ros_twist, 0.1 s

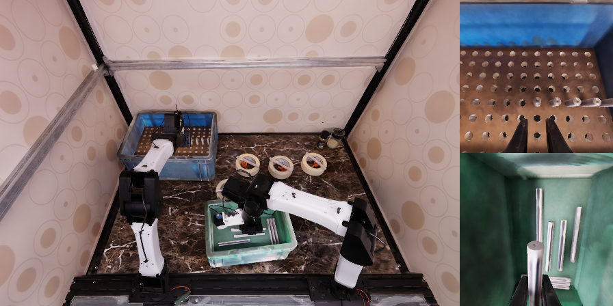R 161 11 135, -8 12 -99, 99 10 -7, 11. L 569 277 159, 72 -1 -70, -2 -100 0, 21. Camera -126 66 886, 64 0 -77, -1 -100 0

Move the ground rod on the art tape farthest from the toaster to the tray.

right_twist: {linear: {x: -0.037, y: -0.007, z: -0.128}, angular: {x: 0.02, y: 0.30, z: 0.05}}
right_gripper: {position: 0.000}
left_twist: {linear: {x: 0.000, y: 0.000, z: 0.000}, angular: {x: 0.00, y: 0.00, z: 0.00}}
left_gripper: {position: 0.021}
